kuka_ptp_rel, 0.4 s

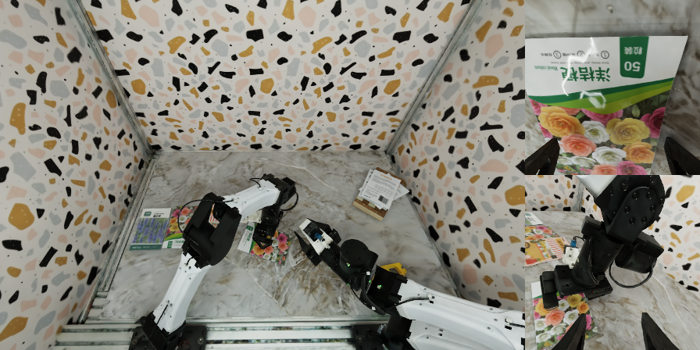R joints 51 60 20 25 17 -17, 252 -70 188, 81 54 -24, 59 -73 35, 51. L joints -41 135 108 -72 3 -109, 309 31 21, -15 6 -99, 92 -35 -17, 94. Camera -55 61 795, 64 -2 -77, -1 -100 1

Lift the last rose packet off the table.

R: PTP_REL {A1 0.00, A2 0.00, A3 0.00, A4 -0.10, A5 0.00, A6 0.00}
R: GRIP(49.9)
L: PTP_REL {A1 -0.63, A2 -2.93, A3 -5.06, A4 2.29, A5 0.04, A6 -0.64}
L: GRIP(94.6)
